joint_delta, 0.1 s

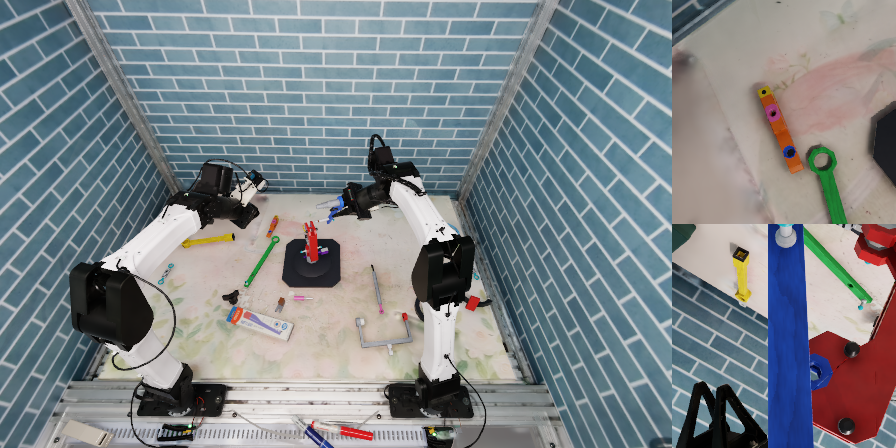R joints 14 118 119 -66 -48 85, 423 -67 246, 8 79 -61, -84 -28 -47, 14. L joints -14 96 86 -36 5 23, 449 179 222, 64 -25 -73, -55 -81 -20, 37. Camera -151 -63 861, 65 -1 -76, 0 -100 1

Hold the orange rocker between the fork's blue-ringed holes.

R506487485478510505486 L495594568456465380501
